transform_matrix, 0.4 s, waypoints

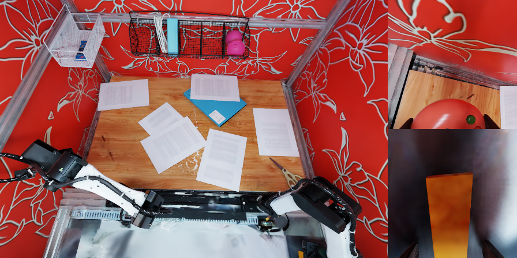R -196 -450 10, -1 -5 -100, -98 21 0, 60. L 74 488 269, 24 60 -77, 87 22 45, 64. Camera -121 23 939, 47 0 -88, 3 -100 2
right matrix: -0.213 -0.977 -0.008 -0.196 -0.976 0.213 -0.055 -0.450 0.055 -0.004 -0.998 0.010; gripper: 0.060
left matrix: -0.438 0.866 0.241 0.074 0.771 0.224 0.596 0.488 0.462 0.447 -0.766 0.269; gripper: 0.064

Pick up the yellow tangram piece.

right matrix: -0.213 -0.977 -0.008 -0.196 -0.975 0.213 -0.053 -0.450 0.054 -0.004 -0.999 0.010
left matrix: -0.285 0.854 0.435 0.142 0.769 -0.067 0.635 0.494 0.572 0.516 -0.638 0.339; gripper: 0.052
